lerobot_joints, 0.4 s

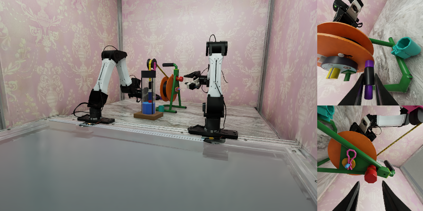R joints 6 109 56 59 -75 -106, 401 -100 213, 17 99 -1, -35 7 94, 47. L joints -7 117 49 43 67 85, 388 94 87, 22 -96 -17, -49 5 -87, 23. Camera -796 -343 273, 92 33 -19, 34 -94 0
{"right_j1.pos": 5.6, "right_j2.pos": 108.8, "right_j3.pos": 55.7, "right_j4.pos": 59.2, "right_j5.pos": -74.6, "right_j6.pos": -105.9, "right_grip.pos": 50, "left_j1.pos": -7.5, "left_j2.pos": 116.8, "left_j3.pos": 49.5, "left_j4.pos": 42.7, "left_j5.pos": 67.3, "left_j6.pos": 85.4, "left_grip.pos": 25}

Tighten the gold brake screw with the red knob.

{"right_j1.pos": 8.3, "right_j2.pos": 110.8, "right_j3.pos": 59.1, "right_j4.pos": 56.6, "right_j5.pos": -71.6, "right_j6.pos": -107.8, "right_grip.pos": 49, "left_j1.pos": -7.5, "left_j2.pos": 116.8, "left_j3.pos": 49.4, "left_j4.pos": 42.8, "left_j5.pos": 67.4, "left_j6.pos": 85.4, "left_grip.pos": 20}
